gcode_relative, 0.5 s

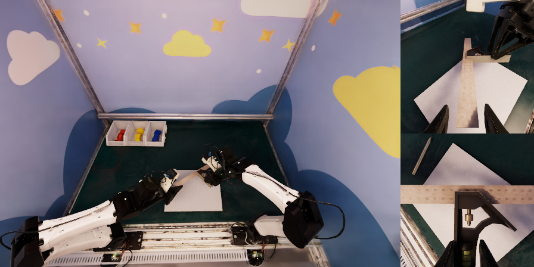R 227 -103 128, 19 53 -83, 62 -72 -32, 28. L 186 47 167, 59 -65 -48, -75 -66 -2, 43. Camera -156 -26 891, 67 -5 -74, -4 -100 3

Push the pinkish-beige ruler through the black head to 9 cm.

T1 G91 G1 X0.1 Y0.4 Z0.2 A0.1 B0.0 C-0.1 S0.0
T2 G91 G1 X-0.3 Y0.1 Z0.1 A0.0 B0.1 C-0.1 S0.0
